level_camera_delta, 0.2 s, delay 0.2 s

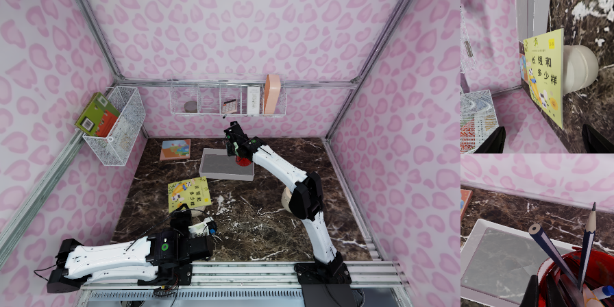R 27 687 616, -12 69 72, 98 -3 19, 8. L -163 698 279, -7 48 87, 7 88 -48, 78. Camera 880, 0 77 64, 100 0 0

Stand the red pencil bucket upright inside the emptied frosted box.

R452504499500488503492 L500500500500500500501
